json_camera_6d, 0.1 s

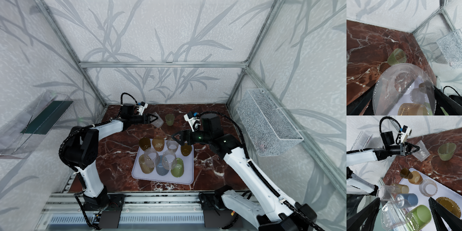R 32 100 602, -79 4 61, 61 -1 79, 94. L -137 20 828, 82 -4 57, 57 -8 -82, 83. Camera 799, 0 -64 -77
{"right": {"position": [0.032, 0.100, 0.602], "rotation": [-0.037, -0.999, 0.018, 0.612, -0.009, 0.791], "gripper": 0.094}, "left": {"position": [-0.137, 0.020, 0.828], "rotation": [-0.080, -0.996, 0.036, 0.566, -0.075, -0.821], "gripper": 0.083}}

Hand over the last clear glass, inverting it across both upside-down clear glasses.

{"right": {"position": [0.027, 0.083, 0.622], "rotation": [0.142, -0.979, 0.149, 0.480, 0.199, 0.854], "gripper": 0.095}, "left": {"position": [-0.126, 0.004, 0.779], "rotation": [-0.286, -0.953, 0.100, 0.438, -0.223, -0.871], "gripper": 0.069}}
